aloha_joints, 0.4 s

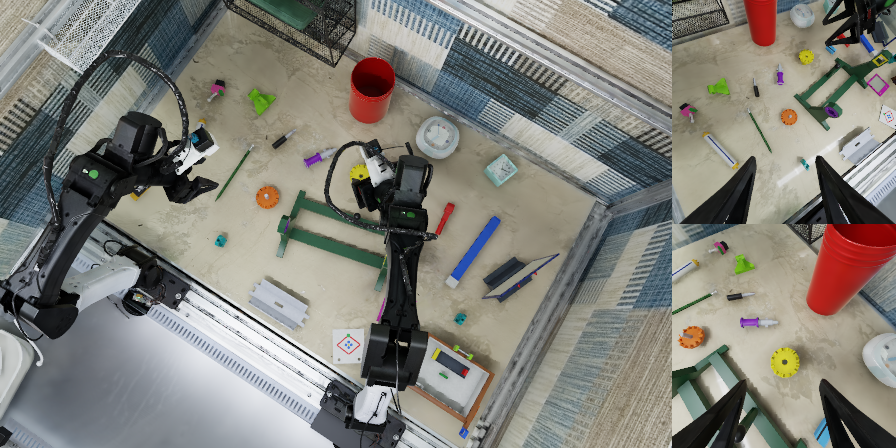R joints 23 120 99 -32 -25 -27, 468 -32 137, 33 60 -73, 85 -52 -4, 76. L joints 3 64 69 -64 24 24, 263 248 243, 47 -38 -79, -50 -86 12, 61. Camera 163 -126 1189, 16 9 -98, 53 -85 0
[0.049, 1.115, 1.196, -1.119, 0.427, 0.423, 0.67, 0.397, 2.086, 1.723, -0.562, -0.431, -0.471, 0.84]

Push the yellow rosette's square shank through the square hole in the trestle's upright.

[0.049, 1.115, 1.196, -1.119, 0.427, 0.423, 0.66, 0.418, 2.185, 1.751, -0.459, -0.442, -0.502, 0.84]
